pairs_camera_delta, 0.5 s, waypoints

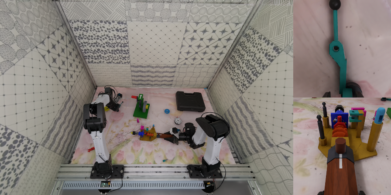R 144 290 884, -96 7 27, 12 -76 64, 32. L -264 96 1029, 11 41 91, 87 41 -29, 29. Camera 888, 2 -64 -77

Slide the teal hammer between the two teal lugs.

R: position x=+0 y=+1 z=+0 rotation rx=+0.1 ry=-0.2 rz=-0.1 grip=-32 | L: position x=+1 y=+5 z=+1 rotation rx=-0.6 ry=+0.2 rz=+0.0 grip=-5
